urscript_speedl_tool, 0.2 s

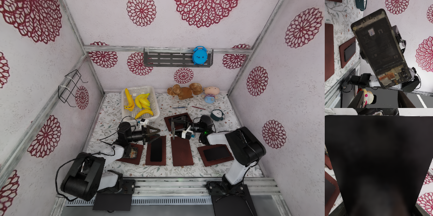R 82 688 423, -100 2 5, 1 -84 54, 73. L -12 677 372, 98 5 18, 3 -99 14, 44. Camera 876, 2 77 64, 100 -2 0

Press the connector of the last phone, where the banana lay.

speedl(in_tool([0.000, 0.000, 0.000, 0.00, 0.01, 1.98]), a=5) # right
rq_move(167) # right
speedl(in_tool([0.018, -0.039, -0.070, 0.19, 0.42, -0.38]), a=5) # left
rq_move(255) # left
